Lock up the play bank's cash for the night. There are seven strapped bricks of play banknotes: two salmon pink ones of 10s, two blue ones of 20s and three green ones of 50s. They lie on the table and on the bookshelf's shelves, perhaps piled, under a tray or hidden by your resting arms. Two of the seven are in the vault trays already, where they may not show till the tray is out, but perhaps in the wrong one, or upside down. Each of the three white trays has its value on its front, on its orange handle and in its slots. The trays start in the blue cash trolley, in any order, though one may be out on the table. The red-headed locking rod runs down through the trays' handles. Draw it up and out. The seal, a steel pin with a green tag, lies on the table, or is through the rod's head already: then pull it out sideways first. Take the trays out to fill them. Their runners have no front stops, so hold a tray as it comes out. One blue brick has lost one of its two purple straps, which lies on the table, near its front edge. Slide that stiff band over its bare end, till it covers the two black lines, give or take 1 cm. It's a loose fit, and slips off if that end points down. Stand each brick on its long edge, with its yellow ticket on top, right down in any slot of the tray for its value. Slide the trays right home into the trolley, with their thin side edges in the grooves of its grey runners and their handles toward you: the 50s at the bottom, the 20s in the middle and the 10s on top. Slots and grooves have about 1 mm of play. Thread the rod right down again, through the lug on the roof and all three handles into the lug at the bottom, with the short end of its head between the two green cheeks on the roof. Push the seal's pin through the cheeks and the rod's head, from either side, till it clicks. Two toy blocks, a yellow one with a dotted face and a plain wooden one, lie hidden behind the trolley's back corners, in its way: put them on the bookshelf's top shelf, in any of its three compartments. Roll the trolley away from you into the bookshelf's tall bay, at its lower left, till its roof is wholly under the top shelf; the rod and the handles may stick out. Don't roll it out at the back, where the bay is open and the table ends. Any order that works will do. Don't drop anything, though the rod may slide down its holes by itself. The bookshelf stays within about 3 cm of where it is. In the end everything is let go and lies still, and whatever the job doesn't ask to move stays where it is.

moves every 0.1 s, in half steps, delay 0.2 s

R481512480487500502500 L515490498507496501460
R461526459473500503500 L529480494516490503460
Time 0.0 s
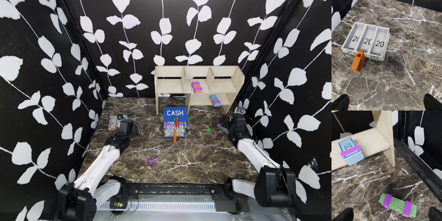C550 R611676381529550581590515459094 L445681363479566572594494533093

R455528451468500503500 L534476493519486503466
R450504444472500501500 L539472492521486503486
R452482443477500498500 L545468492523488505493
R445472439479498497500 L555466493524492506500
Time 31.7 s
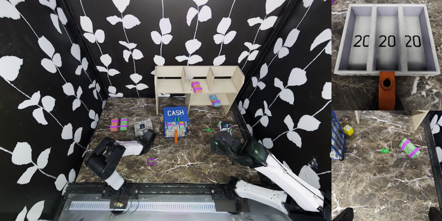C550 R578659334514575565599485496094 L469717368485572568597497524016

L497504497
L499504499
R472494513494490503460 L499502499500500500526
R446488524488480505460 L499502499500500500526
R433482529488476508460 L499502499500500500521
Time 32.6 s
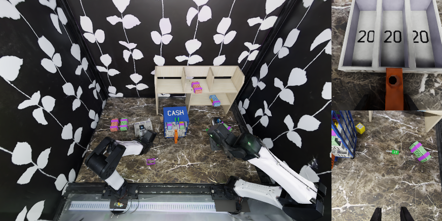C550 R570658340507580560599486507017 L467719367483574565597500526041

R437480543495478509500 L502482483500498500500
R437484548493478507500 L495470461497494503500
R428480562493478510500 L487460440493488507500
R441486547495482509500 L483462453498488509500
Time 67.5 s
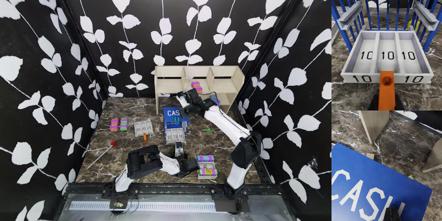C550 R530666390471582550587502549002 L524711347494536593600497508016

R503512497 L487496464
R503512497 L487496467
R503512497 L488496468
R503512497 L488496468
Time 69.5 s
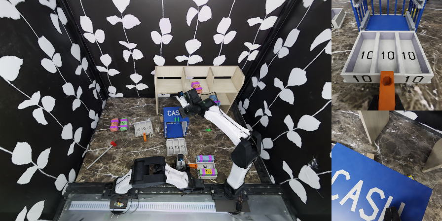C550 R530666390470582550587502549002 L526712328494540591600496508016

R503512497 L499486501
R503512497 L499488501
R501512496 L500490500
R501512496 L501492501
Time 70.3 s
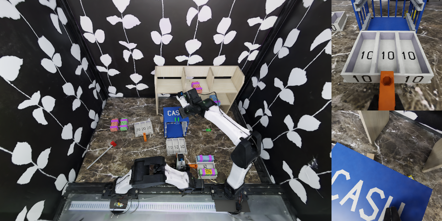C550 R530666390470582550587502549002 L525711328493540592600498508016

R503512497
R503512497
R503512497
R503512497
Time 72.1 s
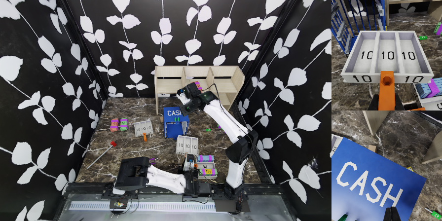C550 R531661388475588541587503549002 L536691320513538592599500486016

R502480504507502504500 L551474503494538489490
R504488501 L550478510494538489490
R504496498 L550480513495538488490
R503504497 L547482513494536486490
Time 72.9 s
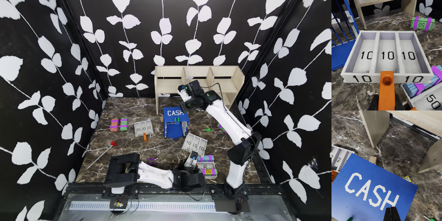C550 R530654390471582549587502549002 L542691323537539584591505458016

R501510499 L556474516498546479490
R500506500 L553478521499546477490
R500506500 L552480526500546476490
L548488530500540476490
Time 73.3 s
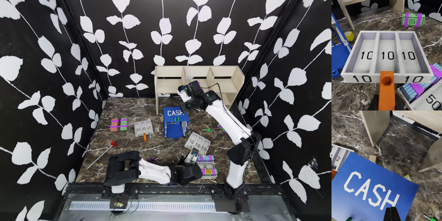C550 R530655390471583548587502549002 L545694327547542578584505447016

L543496530500538479490
L537506525500532482490
L532508521502528483490
L532502515502524483490
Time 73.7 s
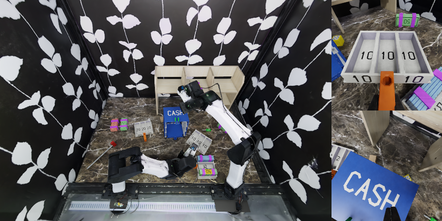C550 R530655390471583548587502549002 L546697335556542572578502438016

L530494514502522480490
L529490516503522479490
L525490517503520479490
L525492517503520479490
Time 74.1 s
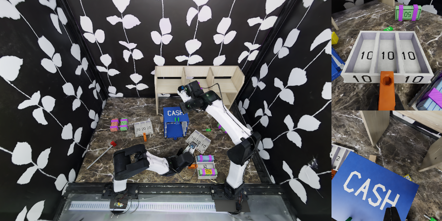C550 R530655390471583548587502549002 L546703339558544569576503435016

L526490516505520480490
L525492517506518478490
L522492520506516478490
L521498516506514478490
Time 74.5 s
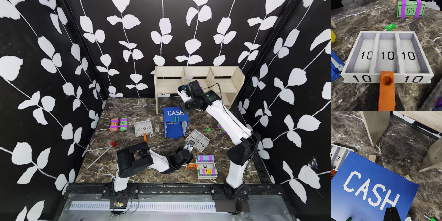C550 R530655390471583548587502549002 L546708343559544567574502433016

L522502509506514478490
L524490500506516478490
L524484495505516480490
L521488495503516481490
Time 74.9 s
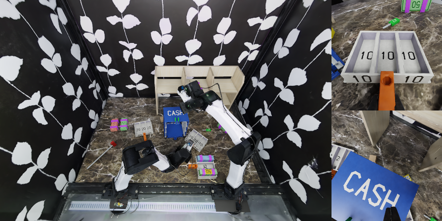C550 R530655390471583548587502549002 L545713347559544568575502433016

L521492495505514483490
L519498493503514484490
L518494492502514486490
L515498492502514489490
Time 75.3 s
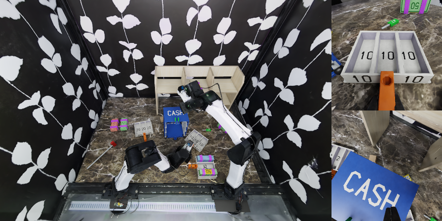C550 R530655390471583548587502549002 L546715347561542568574501433016

L514502491501514490490
L512508489500514492490
L509512490500514494490
L508512488500514494490
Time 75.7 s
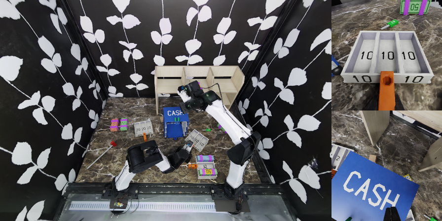C550 R530656390471583548587502549002 L547716347561540568574500433016

L508510488498514496490
L508508488498514496490
L508508488497514497490
L506508487497514497490
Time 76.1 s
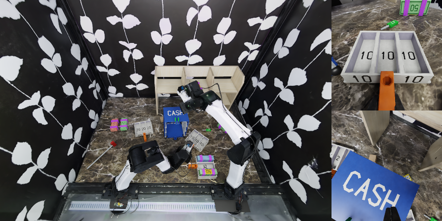C550 R530656390471583547587502549002 L547716347562539568574499433016

L506508487497514497490
L505508488499514499490
L507506490499512499490
L508506488500510500490
L508504488500508500490
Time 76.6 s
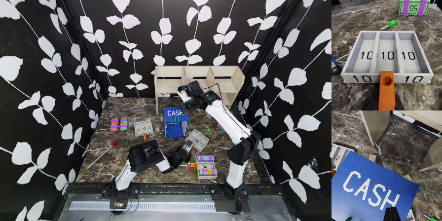C550 R530656390471583547587502549002 L547716347563539567573498432016

L507504490499506501490
L504504493
L501504496
hold
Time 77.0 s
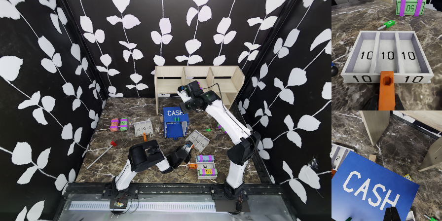C550 R530656390471583547587502549002 L547717347565538565571498430016

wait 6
R526500486495486493540 L499502499499500501526
R552500472491474486540 L499502499499500501526
R558500469491472486533 L500502500500500500521
R571490467492466485513 L502490504
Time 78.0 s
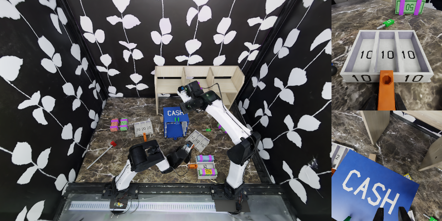C550 R531657389472584546586502550030 L547718346566540564571498429030

R575478465495458485507 L502490504
R572470465496458486500 L500490506
R572468462501454484500 L481478485
R569476457505448480500 L460468467
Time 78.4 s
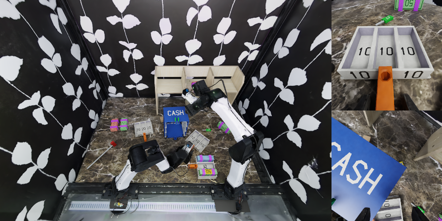C550 R542660388475590536580498560053 L547718346565541564570498429040

R548480459505456486500 L463468469
R535496446501460487500 L452458478500498500500
R526512435499464489500 L444446490500496503500
R525524428497466489500 L433438491499496504500
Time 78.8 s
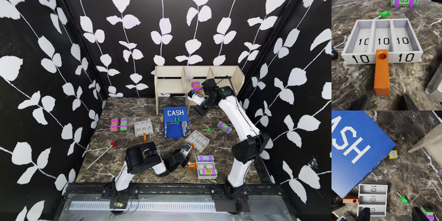C550 R552660385478592531567492574053 L542718340566543561568499427040

R525524431498468490500 L440422497503496494500
R520522440502470491500 L442418507505494488500
R517528440502470489500 L438418512506494487500
R512520451505476491500 L454428512506494487500
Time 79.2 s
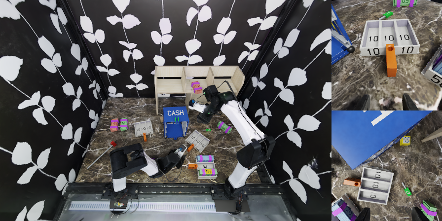C550 R555667375481596522555492583053 L532711337565545561568500427040

R513522450504474490500 L476444511507496490500
R513528444502472489500 L492466512504496493500
R515536433499470486500 L493480510
R510524447501476490500 L495478512504496496500
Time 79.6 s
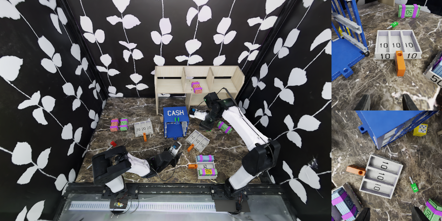C550 R558674367484597517546492589053 L526703337566541563569498428040

R512524448502476489500 L498474511504496493500
R513530444502474489500 L498472511505496491500
R516542431499470486500 L499470513505496491500
R513528447499476489500 L498472511505496491500
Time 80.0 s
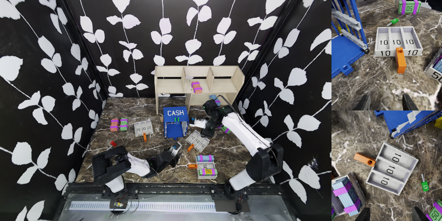C550 R559682358489599512535493593053 L525704337565543562569499428040

R513526450501476490500 L500476508504498493500
R513532447499474489500 L502486504
R518542433498472487500 L503492503
R514530448498476490500 L501496501
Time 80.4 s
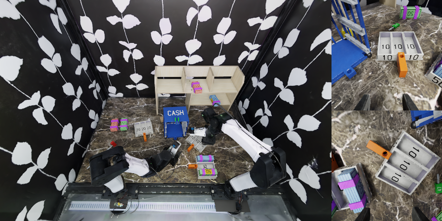C550 R560689349494599508524493597053 L525701338566540564570498429040

R513524455498480493500
R509518460498484493500
R509520454495484493500
R509516457495486493500
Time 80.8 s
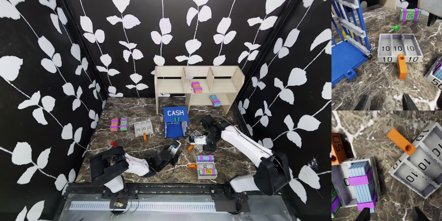C550 R562696341498600505514496599053 L525700338566539564570498429040

R511512464497488494500
R510510468498490496500
R510506471497490497500
R509506473497490497500
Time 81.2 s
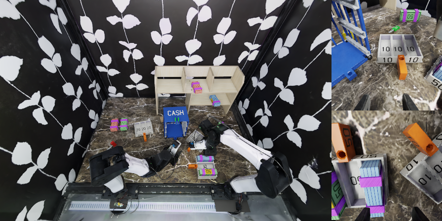C550 R562700336502600502509498600053 L525700338566539564570498429040

R507506474497490497500
R509506473497490497500
R509502475499492499500
R507500480499494499500
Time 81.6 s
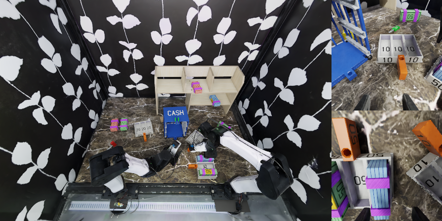C550 R563702334503600500507500600053 L525700338566539564570498429040

R506496484
R505496486
R506496484
R506496484
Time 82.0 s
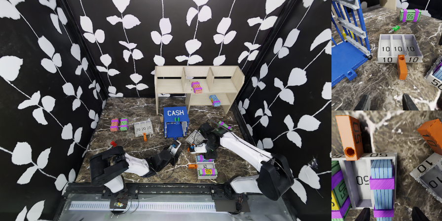C550 R563702333503600500506500600053 L525700338566539564570498429040

R506496487
R505498488
R505500491
R503502494
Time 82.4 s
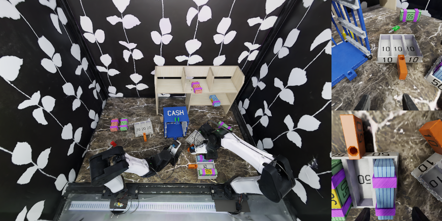C550 R563702332503600501504499600053 L525700338566539564570498429040

hold
hold
hold
R496516507504500501500
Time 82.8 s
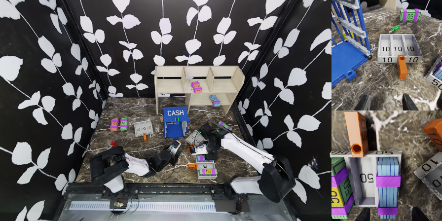C550 R564702331504600500504500600053 L525700338566539564570498429040

R494528513507500504500
R491530516507500504500
R491526519507500504500
R491524519507500504500
R494526513
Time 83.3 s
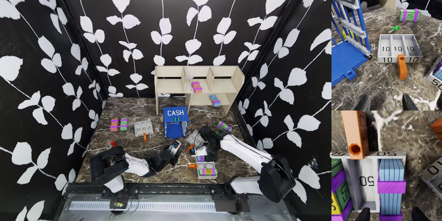C550 R564705330504600500503500600053 L525700338566539564570498429040

R495524509
R496522507500500500500
R499520504499500499500
R500520500497500497500
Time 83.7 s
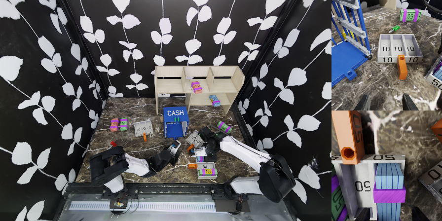C550 R564708331503600502503498600053 L525700338566539564570498429040

R500518500
R499514501
R497510506
R496508507
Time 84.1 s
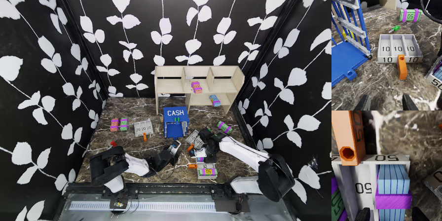C550 R564710330504600500503499600053 L525700338566539564570498429040

R496508507
R497508506
R497506506
R499502504
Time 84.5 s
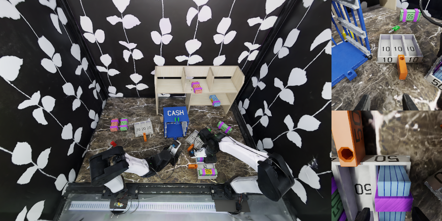C550 R564711330504600500503500600053 L525700338566539564570498429040

hold
hold
hold
R500500500497500500460
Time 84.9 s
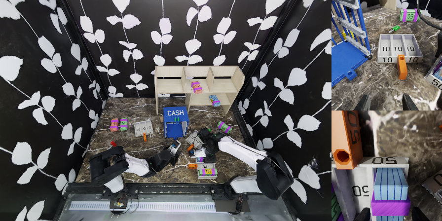C550 R564711330504600500503500600053 L525700338566539564570498429040

R500500500497500500460
R500500500500500500475
R497498500500500500485
R497498500500500500485
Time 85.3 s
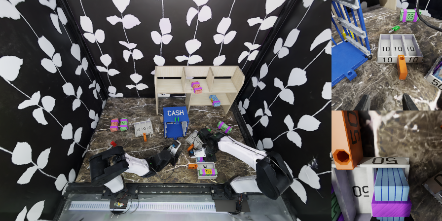C550 R564712330504600500503500600025 L525700338566539564570498429040

R500498500500500500485
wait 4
R507478490494500497490 L485500489496502502516
R513458480491500495490 L471500479492504503516
R508440483491500498490 L458490472490506502508
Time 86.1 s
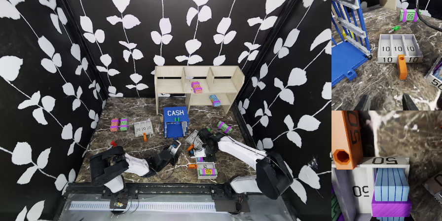C550 R564711330504600500503500600026 L525700338566539564570498429044

R502432486494500500490 L456478474491506498500
R478430483490506518490 L459478474490504496500
R452430481485510532490 L458486472487504499500
R437434481480514546490 L457488470487504499500
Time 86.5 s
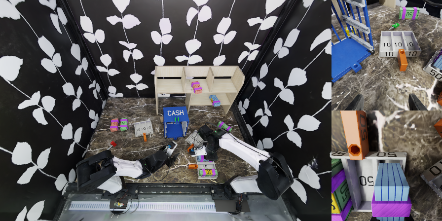C550 R564704330505600497503503600026 L519698335567540562569496427056

R430436482477518552490 L455490470486504501500
R430438485474520555490 L454496467485506502500
R429438487473520557490 L453504466483506504500
R427436488472522558490 L447508455476510505500
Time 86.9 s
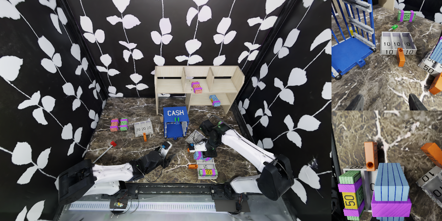C550 R558696330490599491506510599026 L513693332569540560568493427056

R426436490472522558490 L442510445473514506500
R433440491473520554490 L450488442470518497500
R439442493477518549490 L461474438470520492500
R443446494478516545490 L471462436468524490500
